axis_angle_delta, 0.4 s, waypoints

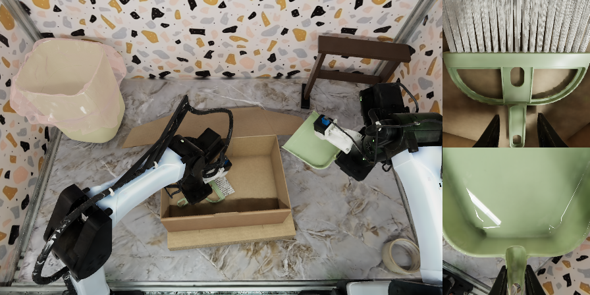R 296 -294 239, 26 0 -97, 72 -67 19, 18. L 279 75 74, 0 -1 -100, -84 -54 0, 36. Camera -4 -1 850, 48 0 -87, 0 -100 0

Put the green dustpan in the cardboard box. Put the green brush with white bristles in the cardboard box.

right position: 0.0 0.0 0.0; rotation: 0.42 0.60 -0.68 0.1; gripper: 0.0
left position: -1.2 1.1 1.8; rotation: 0.71 0.71 0.00 3.7; gripper: 3.6
